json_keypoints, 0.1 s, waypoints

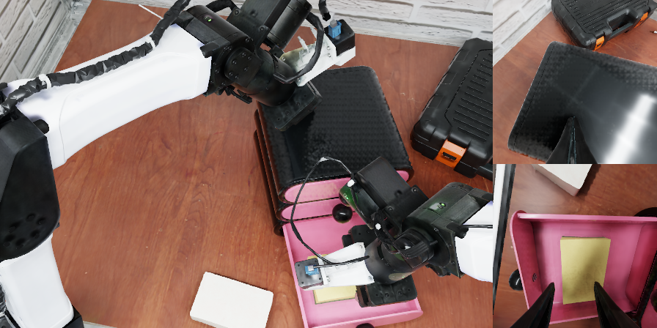R 173 -95 71, 6 19 -98, 93 35 13, 48. L 368 16 201, 37 -50 -79, -80 -60 0, 0. Camera -101 24 766, 53 9 -84, 18 -98 1
{"right": {"points": [165.2, -118.2, 188.8, 141.0, -107.5, 66.8, 204.5, -83.4, 75.6]}, "left": {"points": [323.9, 75.6, 295.2, 360.2, 10.0, 200.9, 376.2, 22.0, 200.9]}}

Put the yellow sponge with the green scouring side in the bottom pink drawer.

{"right": {"points": [148.9, -124.8, 192.5, 133.3, -109.8, 73.2, 166.4, -97.9, 75.5]}, "left": {"points": [323.6, 74.7, 287.1, 356.7, 12.0, 189.7, 372.7, 23.9, 189.5]}}
